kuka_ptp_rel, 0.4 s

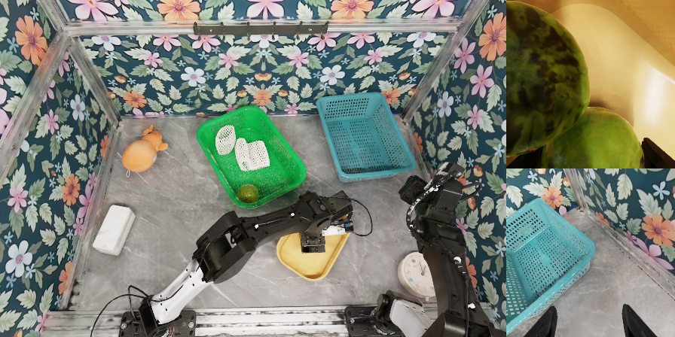R joints -19 59 38 -8 3 21, 322 -425 195, 78 -33 -53, -52 -82 -25, 57. L joints -62 134 114 -57 -4 27, 243 -130 40, 14 -9 -99, -99 -1 -14, 85. Camera -87 50 965, 53 -1 -85, -2 -100 0

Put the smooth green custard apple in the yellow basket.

R: GRIP(57.9)
L: PTP_REL {A1 0.09, A2 -2.36, A3 3.56, A4 -5.93, A5 0.13, A6 -0.41}
L: GRIP(85.9)
